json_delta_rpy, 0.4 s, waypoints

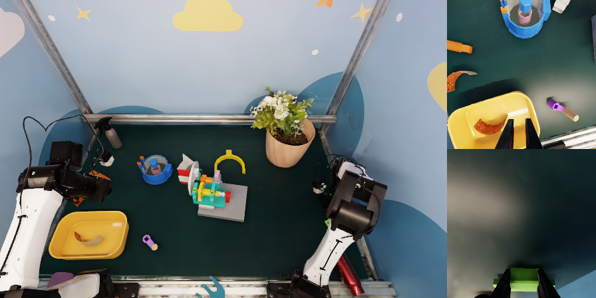R 274 -486 16, -24 -8 -97, 33 -94 0, 29. L 259 306 230, 40 -11 -91, -26 -96 0, 14. Camera -117 -63 898, 63 0 -77, 0 -100 0

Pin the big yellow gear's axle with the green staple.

{"right": {"position": {"x": -0.3, "y": 25.5, "z": 50.3}, "rotation": {"roll": -5.5, "pitch": -0.6, "yaw": 0.0}, "grip": 0.00}, "left": {"position": {"x": -0.2, "y": 0.2, "z": 0.7}, "rotation": {"roll": -0.2, "pitch": 0.1, "yaw": 0.0}}}
